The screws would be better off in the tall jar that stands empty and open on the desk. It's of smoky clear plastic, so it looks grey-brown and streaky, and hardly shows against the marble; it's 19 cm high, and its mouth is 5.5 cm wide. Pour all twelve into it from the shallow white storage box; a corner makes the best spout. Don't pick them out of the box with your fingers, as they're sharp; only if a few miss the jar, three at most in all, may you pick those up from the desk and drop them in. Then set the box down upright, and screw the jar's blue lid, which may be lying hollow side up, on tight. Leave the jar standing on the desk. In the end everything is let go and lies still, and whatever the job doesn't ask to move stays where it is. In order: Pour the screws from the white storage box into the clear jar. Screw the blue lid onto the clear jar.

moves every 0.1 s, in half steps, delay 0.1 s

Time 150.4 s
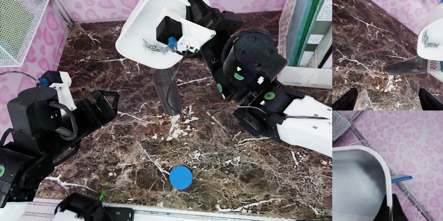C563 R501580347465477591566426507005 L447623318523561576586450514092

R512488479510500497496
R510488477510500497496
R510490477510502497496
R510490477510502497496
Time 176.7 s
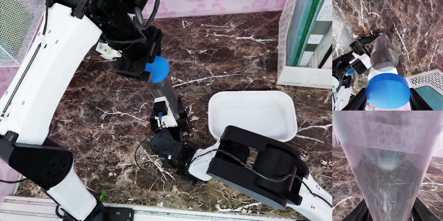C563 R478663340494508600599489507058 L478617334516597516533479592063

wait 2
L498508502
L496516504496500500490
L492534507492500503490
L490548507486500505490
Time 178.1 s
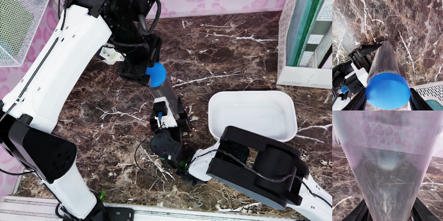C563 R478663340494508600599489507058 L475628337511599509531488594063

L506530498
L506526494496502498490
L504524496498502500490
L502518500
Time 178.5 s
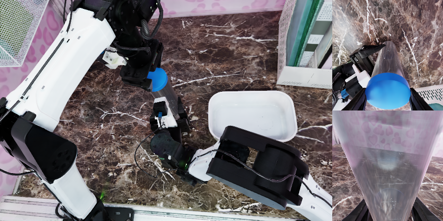C563 R478663340494508600599489507058 L475632336511599506532491595063

L502508500
L502504498
L502504498
L502504498
L502504498
L502504498
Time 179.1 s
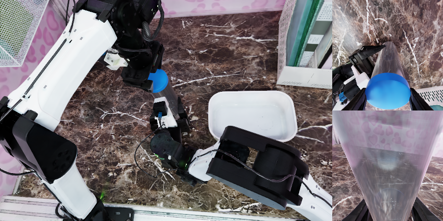C563 R478663340494508600599489507058 L475633336511599505532492595063

L500504498
L500504500
L500504500
L500504498
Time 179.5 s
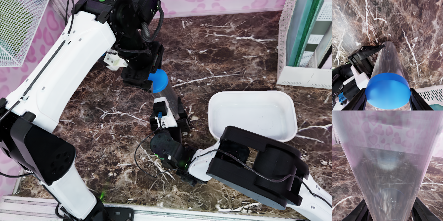C563 R478663340494508600599489507058 L475633336511599506532490594063

L498504500
L498504500
L498504500500516502490
L500506500502534504490
L500506500502546504490
L500506498504554504490
L500506498504558506490
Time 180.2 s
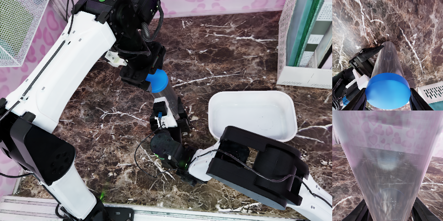C563 R478663340494508600599489507058 L475633336511599507545489589063

L500506498502560506490
L502506498502560506490
L500506498502560506490
L502508498502560504490
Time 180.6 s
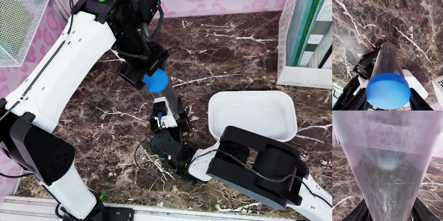C563 R478663340494508600599489507058 L474633336511599507567487573063

L502510500502564504490
L504510498502564504490
L502510498502566504490
L502510498500566504490
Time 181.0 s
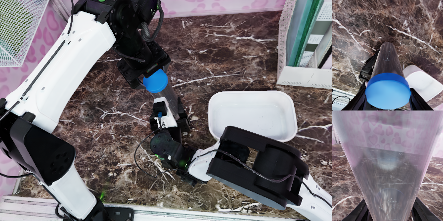C563 R478663340494508600599488507058 L474633336511599508584486552063

L502512496500568506490
L502510496500568506490
L502512498500570506490
L502514498500572506490
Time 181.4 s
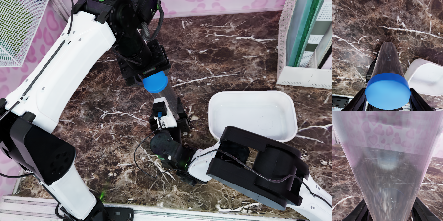C563 R478663339494508600599488507058 L474633336512599508595487528063

L504514500500572506490
L504514500500572506490
L502512500500572506490
L502514498500572506490
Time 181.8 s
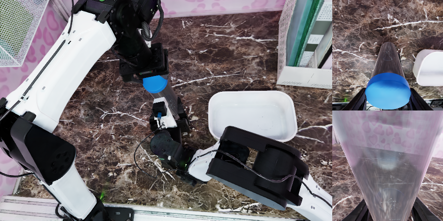C563 R478663339494508600599488507058 L474633336512599507599488500063

L502514500500574506490
L502514500500578506490
L502518500503580508490
L500518500503584508490
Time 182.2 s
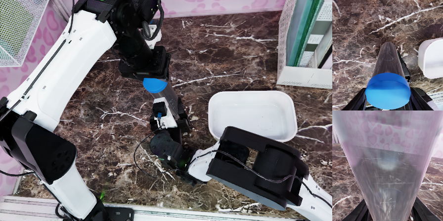C563 R479663339496508600599487505057 L474633336513599507596489476063

R496500502 L498518498503584510490
R494500502500496504490 L500500500500500500490
R488500503500492506490 L500500500500500500490
R486500503500490506490
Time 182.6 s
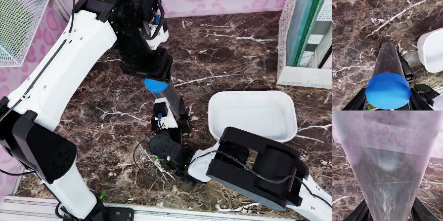C563 R480663339499507600599486502056 L475633337515599506592488463063

R486500503500490506490 L498502496
R486500503500490506490 L496502494498500502530
R486500501500492506490 L495502492496502502530
R488500501500492504490 L493494488494502502526
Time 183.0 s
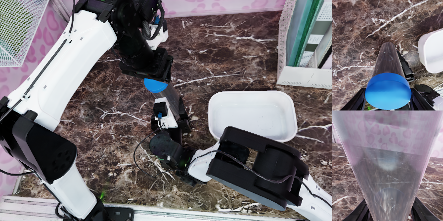C563 R479663339496508600599488505056 L474633337514599506593489464078

L495478488
R508502503498504502490 L493454484500500498500
R510506503496506506490 L491432483504500496500
R512508503493506511490 L489418481509500491500
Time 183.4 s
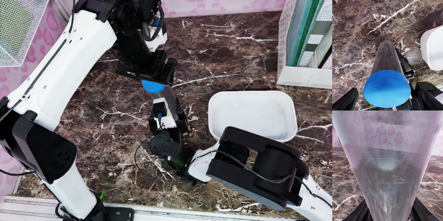C563 R477663339492508599599492509056 L473632335512599505592491463091

R514508503491504513490 L486412475513500489500
R516504503491504509490 L484422473513500489500
R516502505492504503490 L486428477515500487500
R514502503494504496490 L491444485511498489500
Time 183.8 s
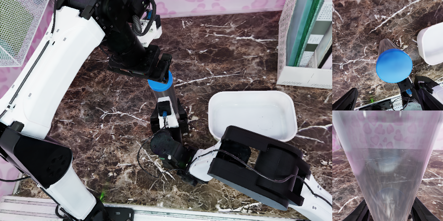C563 R477664339491510599600501509056 L471624333514599508592490462091

R512500503496504494490 L495460492507498491500
R512500503496504494537 L500472494503498492500
R512502501497506492537 L502474496503500492500
R512500501498506494531 L502474498505500492500
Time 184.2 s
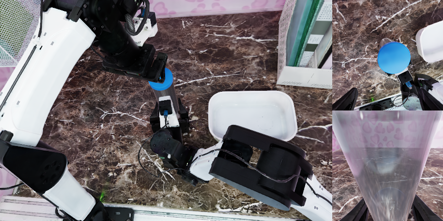C563 R478665339490512599600502510076 L470621332515598510592490462091

R510490503500506496500 L502474498505500492500
R508488503 L502474498506500494500
R508484503 L504476496504500494500
R506482504 L504484494
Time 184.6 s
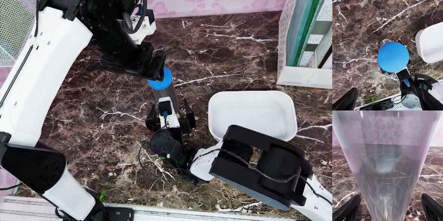C563 R478666339490514599600499510092 L470620332516598512592490462091

R510482495502506502500 L504494494
R511484485502506502500 L502502498
R513482463502506500500 L502504500
R510480451 L502504502
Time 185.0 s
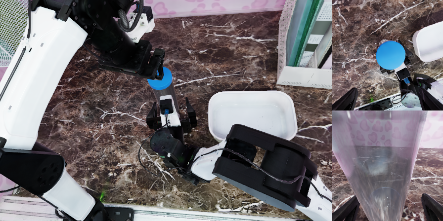C563 R480664339493513599600499507092 L470618331518598513592488462091

R504480452 L500504502
R499480454 L500504502
R501486462 L500504502
R501490466 L500504502
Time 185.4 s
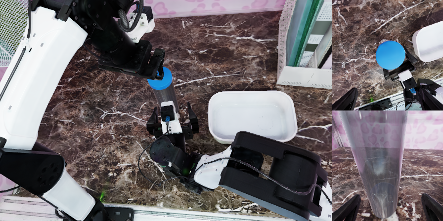C563 R481660333494512599600499506092 L470618331518598513592488462091

R500492468 L500504502
R498492470 L500504502
R500496476 L500504502
R498496478 L500504502
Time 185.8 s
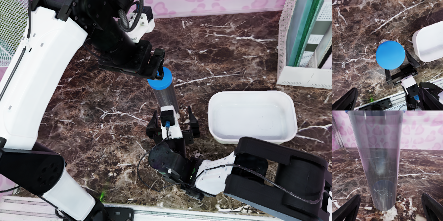C563 R481658329494512599600499506092 L470618331518598513592488462091

R496496478498498500500 L500504502
R494494476 L500504502
R493494481 L500504502
R493498484 L500504502
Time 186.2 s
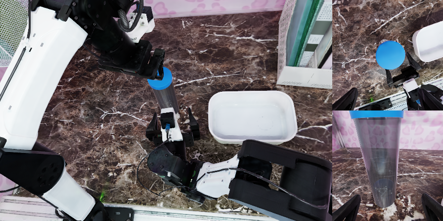C563 R481657326494513599600500506092 L470618331518598513592488462091

R495504488
R497506490 L500504502
R495504492
R495504490
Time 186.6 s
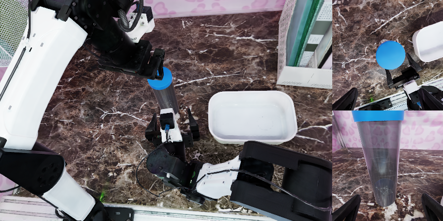C563 R481656326494513599600500506092 L470618331518598513592488462091

R495504492
R498504496
hold
R500504500
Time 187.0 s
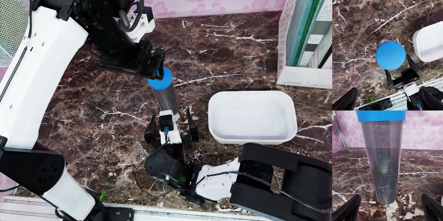C563 R481656325493513599600500507092 L470618331518598512592488462091

hold
hold
hold
hold
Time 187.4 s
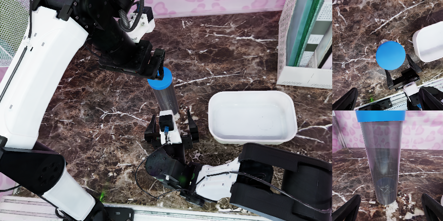C563 R481656325493513599600500507092 L470618331518598512592488462091

hold
hold
hold
hold
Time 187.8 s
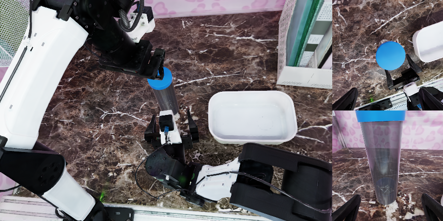C563 R481656325493513599600500507092 L470618331518598512592488462091

hold
hold
hold
hold
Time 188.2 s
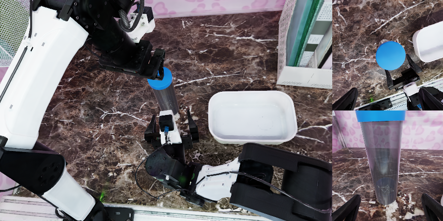C563 R481656325493513599600500507092 L470618331518598512592488462091

done
